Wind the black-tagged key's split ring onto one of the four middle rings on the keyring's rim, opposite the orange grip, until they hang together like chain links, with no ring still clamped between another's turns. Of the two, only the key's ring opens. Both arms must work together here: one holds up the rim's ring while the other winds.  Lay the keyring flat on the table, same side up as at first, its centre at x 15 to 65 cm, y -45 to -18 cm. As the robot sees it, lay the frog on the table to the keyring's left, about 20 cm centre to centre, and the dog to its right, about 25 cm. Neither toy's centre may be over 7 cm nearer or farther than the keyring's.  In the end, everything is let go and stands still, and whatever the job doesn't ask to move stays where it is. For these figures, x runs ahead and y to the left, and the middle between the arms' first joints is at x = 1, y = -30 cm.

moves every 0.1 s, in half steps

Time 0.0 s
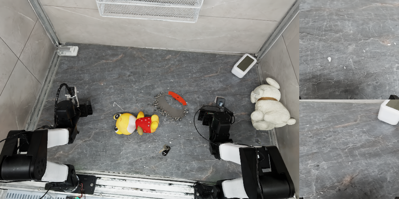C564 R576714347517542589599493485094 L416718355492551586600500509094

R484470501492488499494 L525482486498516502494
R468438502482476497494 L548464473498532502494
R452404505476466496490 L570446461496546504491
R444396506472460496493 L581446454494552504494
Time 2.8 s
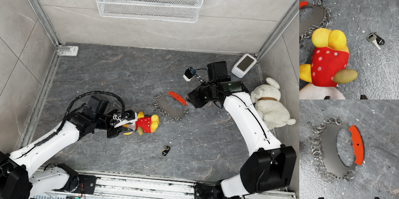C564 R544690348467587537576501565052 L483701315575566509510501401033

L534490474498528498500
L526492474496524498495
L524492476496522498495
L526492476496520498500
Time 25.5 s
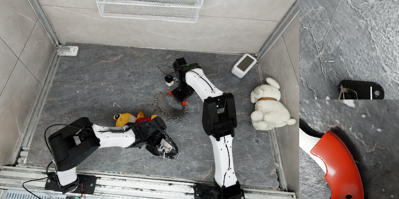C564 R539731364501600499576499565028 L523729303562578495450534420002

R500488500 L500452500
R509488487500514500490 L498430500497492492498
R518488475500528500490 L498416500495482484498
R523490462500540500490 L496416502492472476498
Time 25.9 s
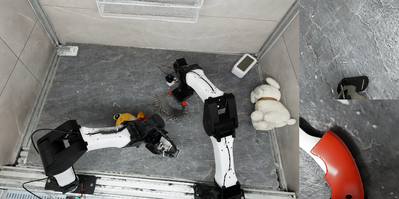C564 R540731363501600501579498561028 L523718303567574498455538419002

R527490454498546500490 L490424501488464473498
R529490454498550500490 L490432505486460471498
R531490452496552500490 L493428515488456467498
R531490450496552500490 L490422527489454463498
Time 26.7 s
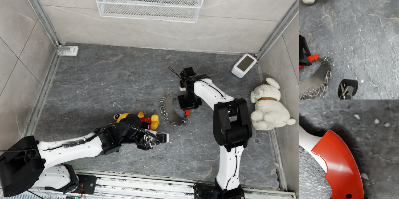C564 R546731352500600501598499519028 L513698308583551521501537407002

R519488459496538498490 L468446558494466470498
R519488457496538498490 L464446559494468468498
R519488457496534498490 L466454552496470472498
R519488459496536498490 L464448555496472470498
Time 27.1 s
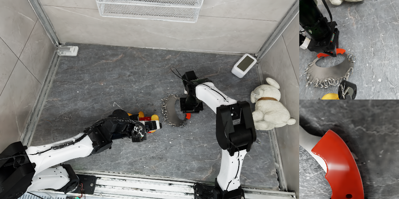C564 R548731347500600501600500503028 L506692316585542533520533408002

R519488459496538500490 L464442555496472468498
R517488461496534500490 L466448552496474470498
R514490469496524500490 L463444551496474468498
R509492481496516500490 L461444551496474466498
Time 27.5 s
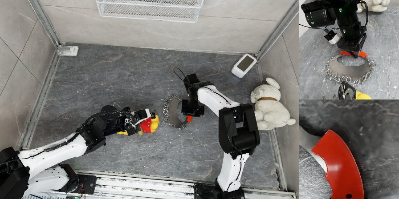C564 R549731344500600501599500489028 L499686325584532544537527411002

R507494485496508498490 L463448547496476470498
R507494483496506498490 L461444551496474468498
R507494483 L460442553498474466498
R507494483 L463448547498476470498
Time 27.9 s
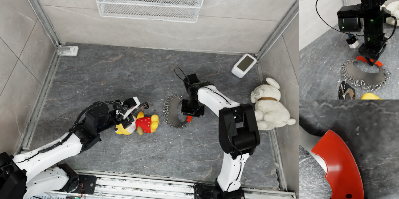C564 R549731344501600501599500487028 L491680332580523556552519417002

R507494483496502498518 L459448549498474470498
R507494483496502498518 L457442551498472468498
R507494483496502498515 L457446551498474470498
R505494488 L454442553498472468498
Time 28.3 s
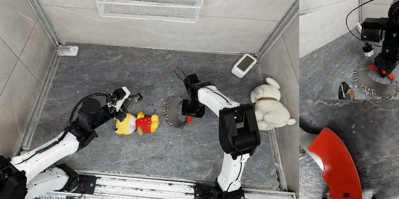C564 R550731343501600501599499486045 L485675339575516564564510423002

R503494488 L450438558498470466498
R503494490 L456440553500472470498
R503464490 L473446540502480476498
R501436490 L490452525507488483498
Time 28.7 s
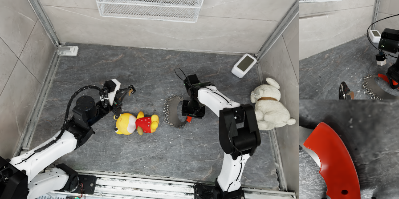C564 R550731341502600498599498486045 L479672344569512572572500431002

R496430496504486504500 L497456518507492487498
R487428513515472507500 L499458516509492489498
R483440519519458509500 L499458516509494491498
R481454519519450509500 L499460516509494491498
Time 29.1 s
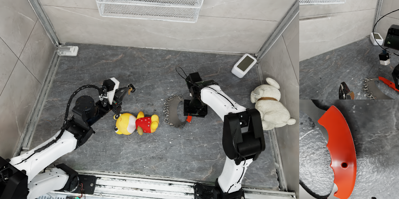C564 R550724340501600500600499496045 L478670345568510573573499432002

R479466517519444511496 L501464512508496493498
R477470516521442511500 L501480508506496496498
R473470520523440512495 L502496504
R470466524525438512500 L502506502
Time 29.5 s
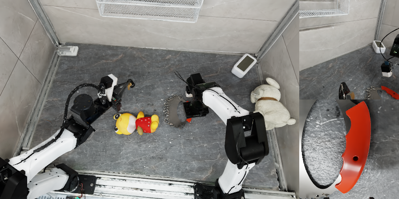C564 R549722339497600503598502521040 L478666347566504575575499434002

R468466526527438514500 L504510500
R466466526527438514500 L502508500
R466468524527436514500 L502506498
R464468527527436514500 L502506498
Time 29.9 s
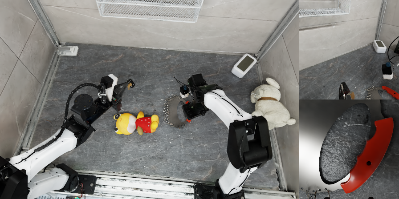C564 R547721339491599508589504546040 L478666347566505575575499434002

R464468527527436514494 L502506498
R464468527527438514494 L502504498
R466470526527438514495 L502504498
R466472524527438516500 L502504498
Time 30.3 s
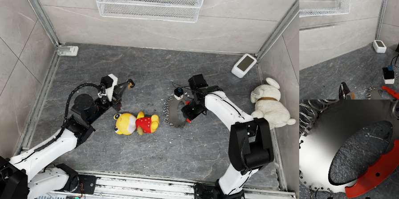C564 R544720340485598511572504569033 L478666347566505575575499434002

R466472524525438520500 L502504498
R463472523524440526500 L502504498
R464474525522442531500 L502504500
R463478523518444535500 L500504500
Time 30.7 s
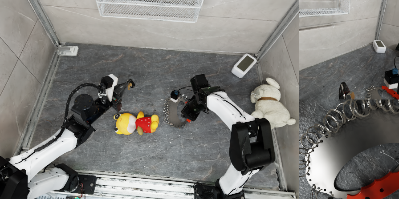C564 R541720340473596510551506586033 L478666347566505575575499434002

R461484521517444537495 L500504500
R459490519515442539495
R459494521513442541500
R459492523515444541500
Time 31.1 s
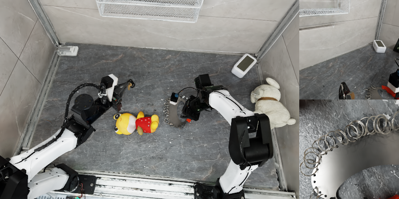C564 R538721340457590503528510595028 L478666347566505575575499434002

R459488521513444543500
R459488515513444543500
R461488513511444543495
R462490507511446541495
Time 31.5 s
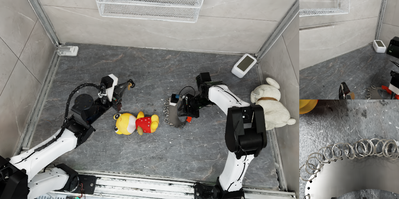C564 R535723342444583493502509600025 L478666347566505575575499434002

R464488504509448541495
R466488500507450540500
R472486500504460534500
R476486496504462534500
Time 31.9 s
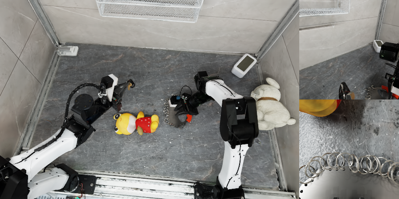C564 R532725343437575482478506597022 L478666347566505575575499434002

R476488494502462534500
R480488497500468532500
R484486495500480524500
R487482491497490518500
